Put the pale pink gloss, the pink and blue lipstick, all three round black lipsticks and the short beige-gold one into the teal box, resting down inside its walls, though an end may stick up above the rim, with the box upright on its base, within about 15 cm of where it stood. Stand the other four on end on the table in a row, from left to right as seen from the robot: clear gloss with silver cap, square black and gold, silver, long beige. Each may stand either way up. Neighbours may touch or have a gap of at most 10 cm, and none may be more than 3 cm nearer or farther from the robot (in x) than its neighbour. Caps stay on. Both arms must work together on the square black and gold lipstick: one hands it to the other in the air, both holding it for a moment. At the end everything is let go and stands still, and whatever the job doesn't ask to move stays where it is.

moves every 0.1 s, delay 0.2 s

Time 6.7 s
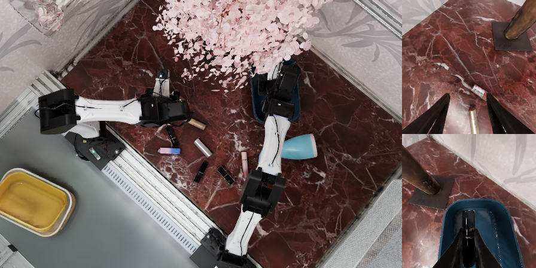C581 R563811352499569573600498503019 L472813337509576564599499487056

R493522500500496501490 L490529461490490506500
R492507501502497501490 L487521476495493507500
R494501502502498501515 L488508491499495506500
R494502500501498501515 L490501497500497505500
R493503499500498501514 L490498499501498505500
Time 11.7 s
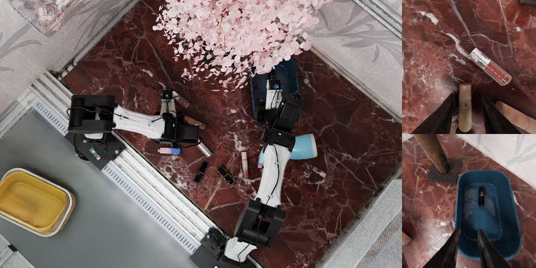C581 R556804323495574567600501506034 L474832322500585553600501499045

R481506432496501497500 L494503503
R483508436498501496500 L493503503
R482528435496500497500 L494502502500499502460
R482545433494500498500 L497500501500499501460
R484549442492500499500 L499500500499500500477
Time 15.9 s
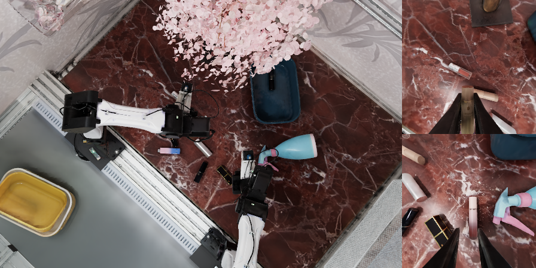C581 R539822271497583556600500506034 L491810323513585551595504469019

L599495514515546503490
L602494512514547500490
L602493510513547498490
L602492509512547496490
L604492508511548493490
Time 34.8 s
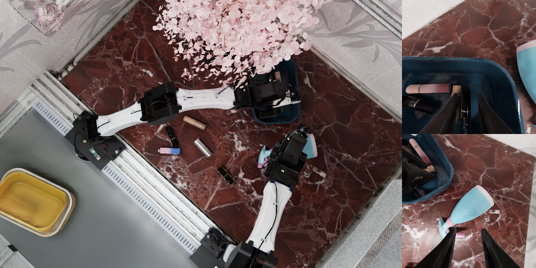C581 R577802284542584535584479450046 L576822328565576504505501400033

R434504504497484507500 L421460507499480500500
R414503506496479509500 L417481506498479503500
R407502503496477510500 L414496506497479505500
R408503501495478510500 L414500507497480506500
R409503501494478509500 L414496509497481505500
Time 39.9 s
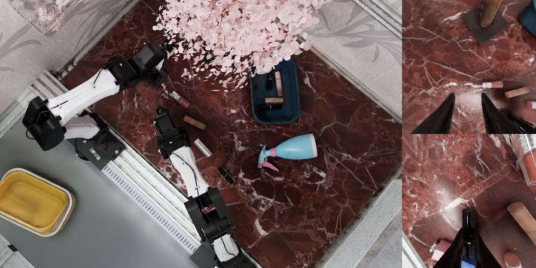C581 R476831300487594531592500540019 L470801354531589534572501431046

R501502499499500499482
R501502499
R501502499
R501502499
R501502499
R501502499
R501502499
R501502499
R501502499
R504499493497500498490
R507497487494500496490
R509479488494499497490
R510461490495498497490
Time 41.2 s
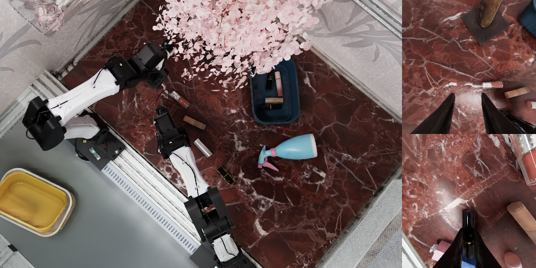C581 R476831300487594531592500539019 L470801354531589534572501431046

R525443504500499500490 L499502492500504501500
R538426521506500504490 L499503485499507501500
R559423536512503507490 L498504462499515501500
R571425545516505508490 L499506440499523502500
R576445541515505507490 L503505423500529500500
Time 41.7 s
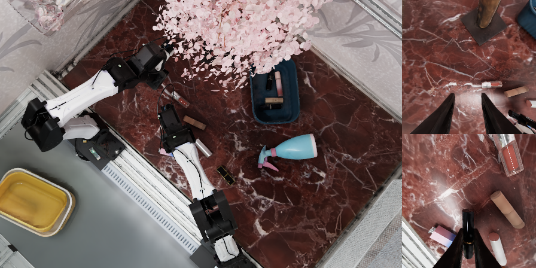C581 R485822301492596526593498537019 L471800352533588534571501429046

R574463535513504505490 L506504421501530498500
R572473531511503505490 L511514420501530495500
R571475534512503505490 L515524421501529493500
R572476539513504504490 L513542419500529494500
R573481539512504504490 L512550419500529495500
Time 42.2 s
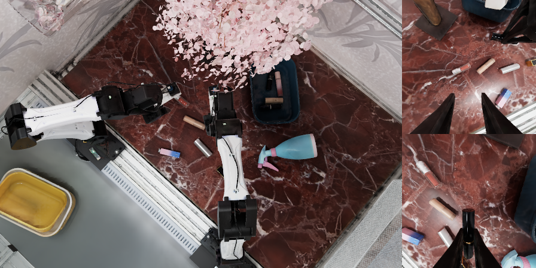C581 R520811314493593536598499522019 L476800320551584518534500406046

R575483543514504503490 L502551435501524500500
R576483548517504501490 L495547451502519503500
R567496544517504500490 L497527475502509502500
R557508540516503499490 L500514491502502500500
R531518523510500501490 L504503500
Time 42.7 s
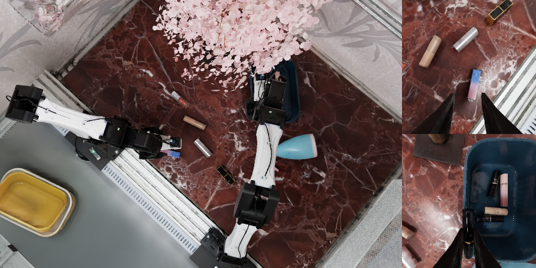C581 R553812328498589545600499507019 L475821290550586495492499400046

R512521512506498502490 L502503503
R499505509506496501490 L500505503
R497494508507496501490 L499506503
R498488509507496501516 L498506503
R497488507506496501516 L498506503
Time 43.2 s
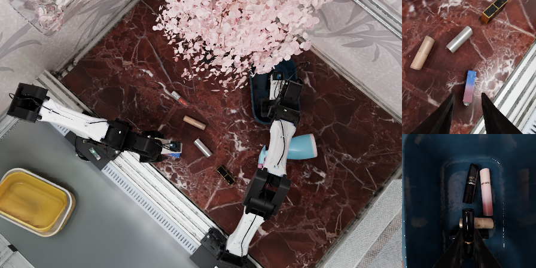C581 R565824332500588547600499502019 L476821288552585495491499400046

R497488506506497501514 L498504502
R498489506506497501500 L499502501
R498488506505497501500
R498486506505497501500
R499486505505498500500
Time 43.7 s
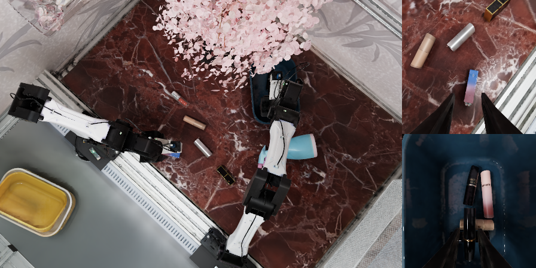C581 R565825332499588548600500503034 L476823289551586497492501400046

R501487504504499500500
R501488503503500499500
R501490501
R501490501
R501492500
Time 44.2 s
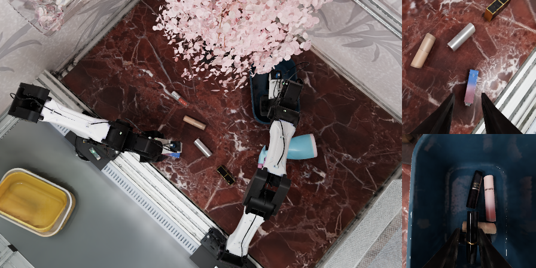C581 R564824333496586551600501506034 L476823289551586497492501400046

R501495500
hold
R501503499
R501504499
R501503499
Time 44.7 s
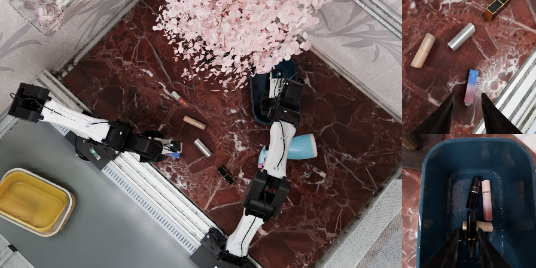C581 R564821334497585553600500506034 L476823289551586497492501400046

R501503499
R500503499
R500503499
R501503499
R501503499
R500503499
R500503500
R500503499
R500502499
R500503500
R500502500
R500502499
R499502500
R499502500
R500502500
R500502499
R501499493498503501500 L503498493500510498500
R501495486497506501500 L507497486499519496500
R501479465495510501500 L514500488499520494500
R499460446494514501500 L522503492498516493500
R502435440499517500500 L523512496499510495500
R507420444505518498500 L521517496499507496500
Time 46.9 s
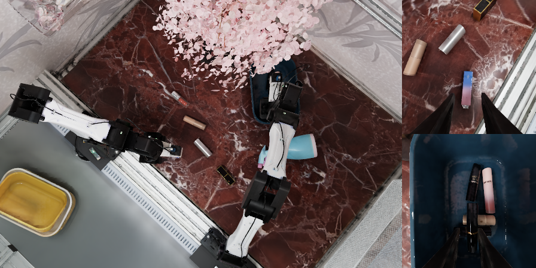C581 R563823327499588547600501501034 L477824286552585491480501402046

R509436444505519497506 L514517495499505498500
R507461440502519498506 L510515497499503500500
R503488436498518500510 L509506498
R501501435496517502507 L508500499
R502500449498513501500 L503500500
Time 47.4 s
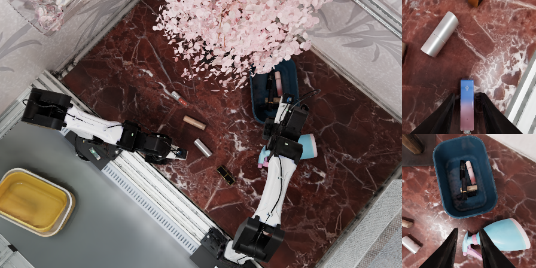C581 R564799305511586549598499481041 L481832286549586488473501404046

R502494465500509500500
R502492483502506499500
R502494492502503499500
R502497495
R502497497
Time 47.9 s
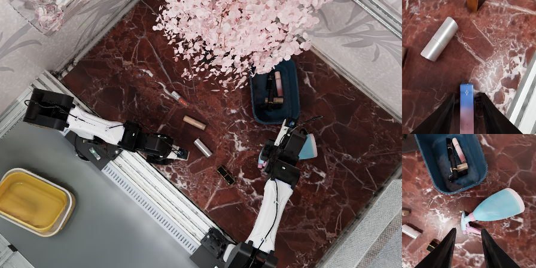C581 R564800289515588544595499469046 L482832285550586487473501404046

R502496497 L501500501500500500460
R502495498 L500500501500500500460
R502495499 L499501501500500500475
R501495500 L499501500500500500482
R501497500 L499501500500500500482
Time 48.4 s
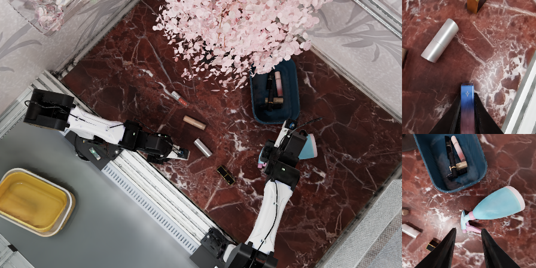C581 R564800288515588544595499468046 L482832285550586486473501404019

L499501500500500500482
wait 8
L489502503502500506490
L480503505503500511490
R499501500 L484484505503500509490
R498501499499499501500 L490466505503500506490
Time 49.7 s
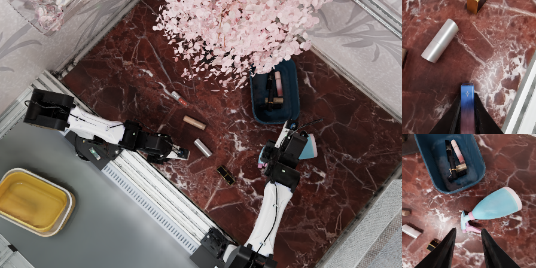C581 R565799288516588545595499467046 L482832285550586486472501404019

R487505489493491502500 L516445514502496498490
R475508479488482504500 L541430524502492490490
R457509474483467502500 L563428540503485485490
R442507473481456501500 L572432549505482483490
R427519474479447498500 L573453555506481485490
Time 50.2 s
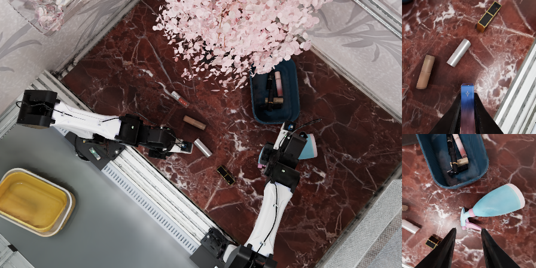C581 R563801285513590541596498474046 L487817291551585491479502402019

R421532474478444496500 L572467558507480486490
R420547468476446494500 L571478559508480487490
R422555463474449493500 L571480559509479487490
R444545468479462494500 L573479560510479486490
R464533475484474495500 L573477562511478486490
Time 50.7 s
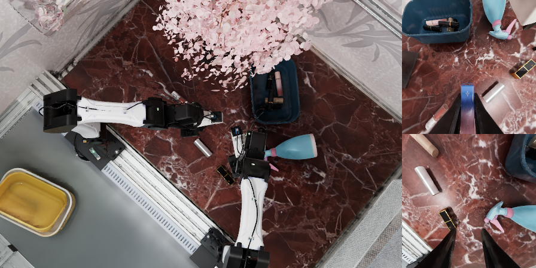C581 R533811277497598521593495537046 L512807312560579510504509401019

R486517485491487497500 L572478563511477487490
R495508492494493498500 L570479563512477488490
R498506493495496499500 L567481563512477489490
R498506493494496499500 L564483563512477491490
R497506493494496500500 L566486563512477490490
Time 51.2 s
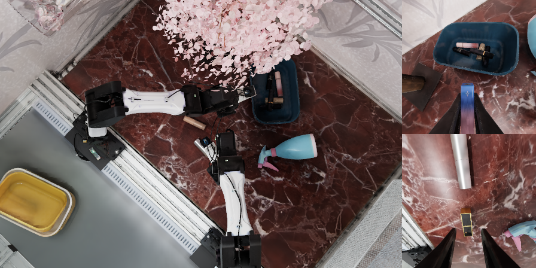C581 R521819271498600508580497560046 L539807335560572533528520406019

R497506493494496500500 L566488562512478489490
R497504494496497500500 L560503553511481488490
R498501495497498500500 L554516544509485488490
R498499497 L531529527505489493490
R499499498 L514533516503492497490
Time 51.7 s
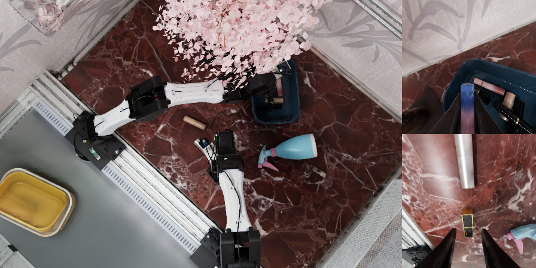C581 R520821270498600505578498562046 L564807355559561554548527417019

L502516508502494497490
L503498507502495495490
L504490507502495494514
R500499502 L504489506502496494514
R500499502 L504490506502496495513
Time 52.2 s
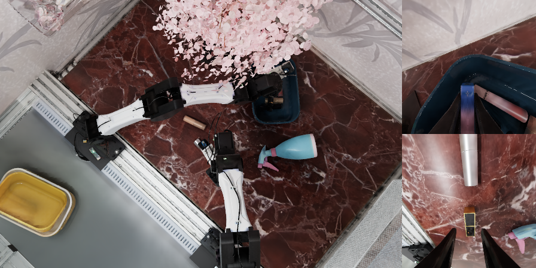C581 R520821269498600503578500563046 L570822360555560558552530420019

R500499502 L503490506502496495500
L502491506502496496500
L503492505502497496500
L502494503501497497500
L502495502
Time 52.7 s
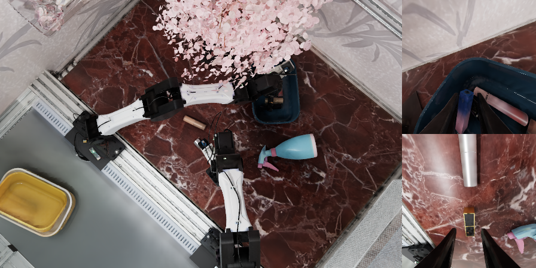C581 R520821269498600503578499563046 L570820361555558560555530422032

L502496501
L502498500
hold
L500505499
L499505499
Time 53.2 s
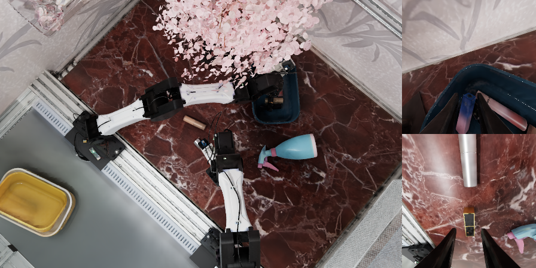C581 R520821269498600503578499563046 L571817362555556562558528423032

L499504499
L499502499
L499501499
L499502499
L499502499
L499501499
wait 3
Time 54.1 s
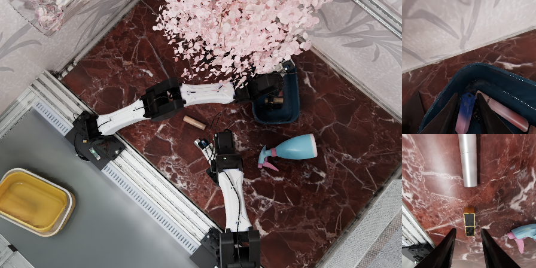C581 R520821269498600503578499563046 L571818362555556562557529423032

hold
R500503504502498500500 L497500498499501503500
R500506508504495500500 L494500498499501505500
R501515508504495500500 L498477496499503501500
R502524504503497500500 L504452494500505495500
R502532495499498500500 L495430483500509490500
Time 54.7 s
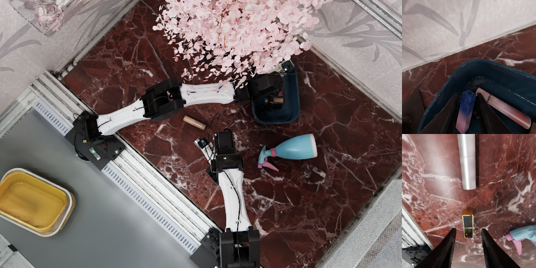C581 R520821271498600506576498564046 L569820361553559562556530423032

R502534490497499500500 L485408474500513485500
R502526491497500500500 L469411463500515484500
R502517492498500500500 L465423458499517483500
R502509494 L459451455498518486500
R502506494 L457476450497519490500
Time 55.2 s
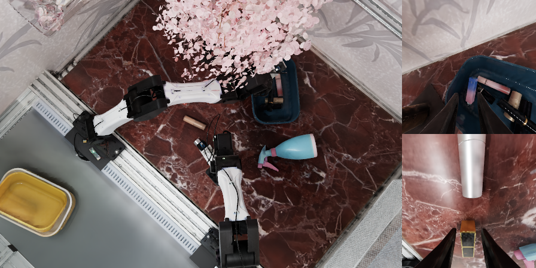C581 R520831270498600504575499566046 L559806355559559555550526418032

R502506493 L456486447497520492500
R502506492 L456484447497520491500
R502504493 L457477449497520490500
R501502496 L457474450497520489500
R501500499500500500460 L456476451496519490510
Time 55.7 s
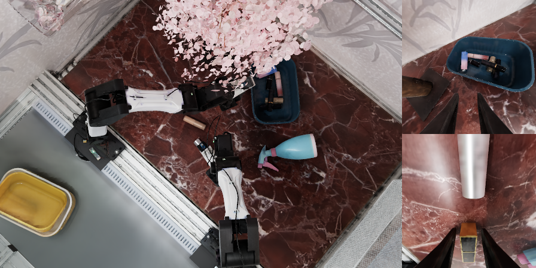C581 R520833269498600504575499566046 L536805339569561539535519408032

R500500499500500500460 L453482450496519492510
R500500500500500500475 L451488449495519494513
R500499500500500500480 L449491449495519495508
R500499500500500500480 L446496451494518497510
R500500500500500500480 L442502451494518500506
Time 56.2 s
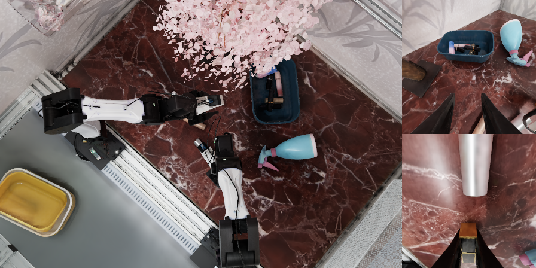C581 R520833268498600503575499566021 L515802322578558522518512402047

L437505453494517504505
L433507454493516507500
L445486457494516501500
L457467460495515496500
L474469470496511495500
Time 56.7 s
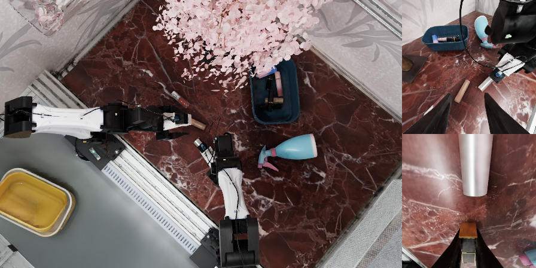C581 R520833268498600503575499566021 L492799306582557503500506400056

L486474480497508495500
L494484489497504497500
L497492493498503499500
L498491493498503498500
L499489494498503496500
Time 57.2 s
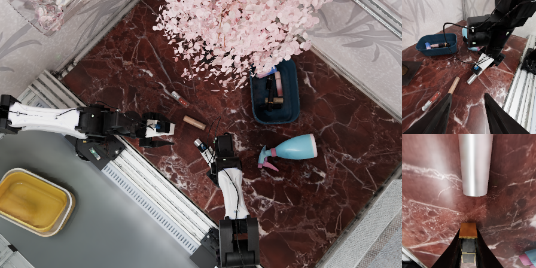C581 R520833268498600503575499566021 L484790298585553494490504401056

L500488494498503496500
L501487494498503496500
L501489494498502496500
L501491496499502497500
L500496497
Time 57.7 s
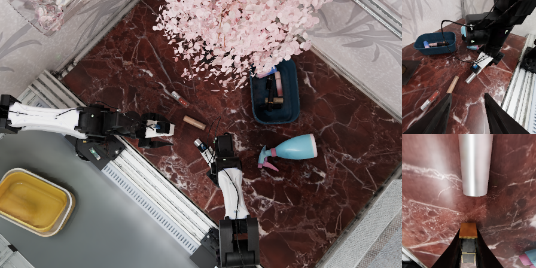C581 R520833268498600503575499566021 L484790297584553492489503401056

L501497500
L501498500
hold
hold
hold
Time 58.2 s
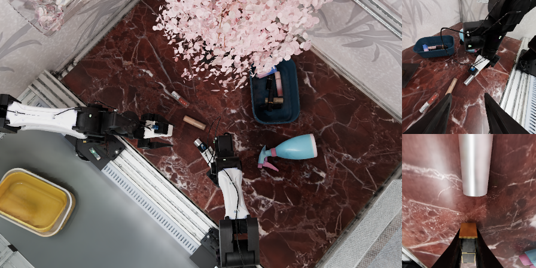C581 R520833268498600503575499566021 L484788296585551490487502401056

R501494489493514498490
R501489477487527495490
R495469481483544493490
R489452492482555490490
R482438506482562490490
R479435508481566491490
R477444512482569496490
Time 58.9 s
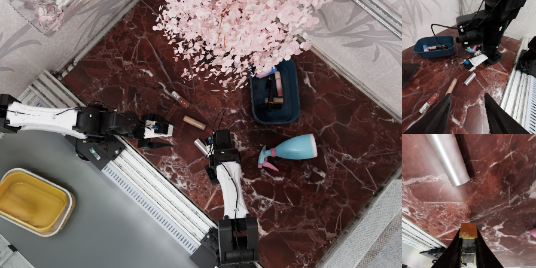C581 R520826267500600493592503539021 L484788296585551490487502401056

R475453516483571499490
R473471518482571503490
R474484520482572506490
R476494521483572510490 L502498500500500499500
R478497526485573513490 L504496500500500498500
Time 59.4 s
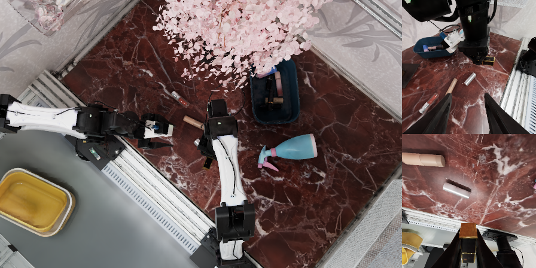C581 R511805283488598484589503454021 L484788296586551490487502401056

R479495532490572515490 L511493499499500495500
R479494540494571516490 L518490498499500493500
R482496525495558513490 L525497498499500493500
R486492512496546510490 L530506497499500494500
R491486505500529507490 L530517497500500498500
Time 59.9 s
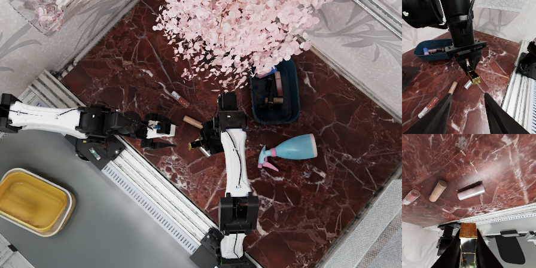C581 R505808291462592490524500403021 L487787295587548490487502401056

R494485504501517504490 L528526497500500501500
R497489505502510502490 L519526498500500503500
R498493504501506501490 L511523499500500504500
R499494502501504501490 L504512500
R499492501 L500508500
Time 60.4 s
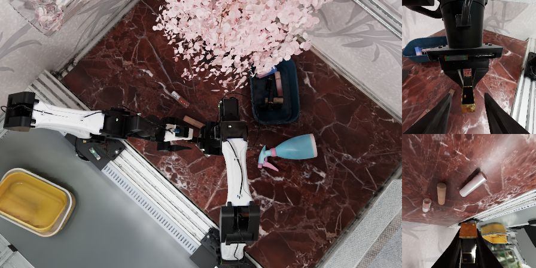C581 R503807292455589500494497400021 L498795294585551490487502401056

R499492501 L498506501
R500492500 L497507501
R500493500 L497508501
R500495500 L497508501
R500498500 L496509501
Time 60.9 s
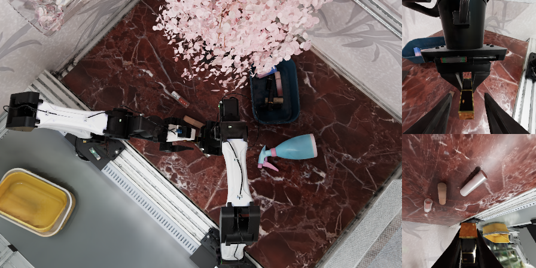C581 R503806292455589501492497400021 L500796294586551490487502401056

L497507501
L498504501
hold
hold
L500501501500499500460
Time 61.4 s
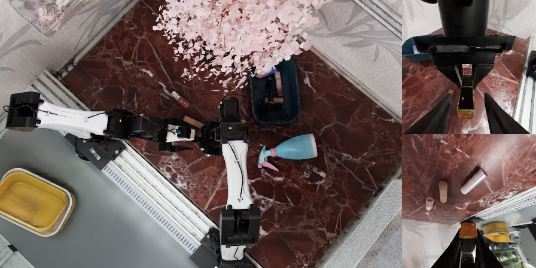C581 R503805292454589503491498400021 L499797294585552490487502401056

L500501500500499500460
L500500500500500500462
L500500500500500500478
L500500499500500500479
L500500500500500500479
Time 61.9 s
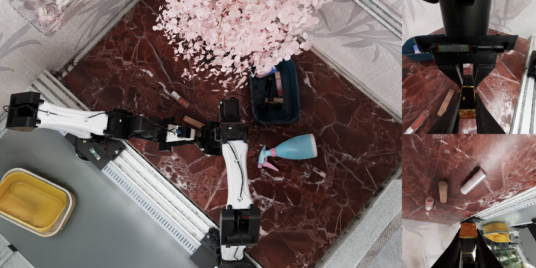C581 R503805292454589502491498400021 L499798294585552490487502401022

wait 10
R500500500500500500530
R500500500500500500530
R500500500500500500525
hold
hold
hold
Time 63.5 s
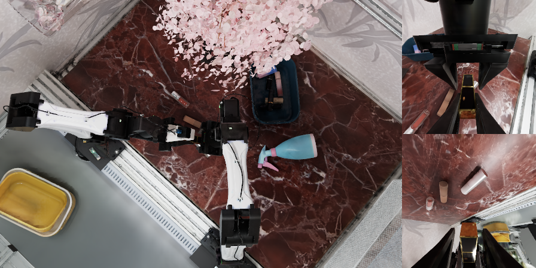C581 R503805292454589503491498400050 L499798294585552490487502401022

hold
R500500498
R502496491497498500500 L499501500
R505492484494497500500 L498503501500500501490
R513480483494496499500 L483518507501496513490
R521467486496496498500 L467533513502493525490
R536463483500485489500 L453526523502488534490
R549468474500474480500 L446511532501483538490
R565479470503463470500 L446493538500480538490
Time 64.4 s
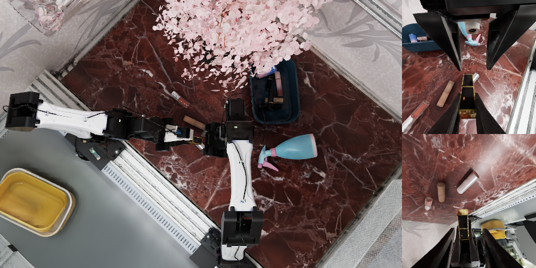C581 R507799289455589499493495400050 L494805296577563492489501401022

R577488471506457463500 L443490541498478539490
R580495465508456462500 L445499542496478540490
R578493461511457462500 L449507542493479540490
R560491458509468472500 L449526542490479540490
R544490464507479480500 L450538541488479538490
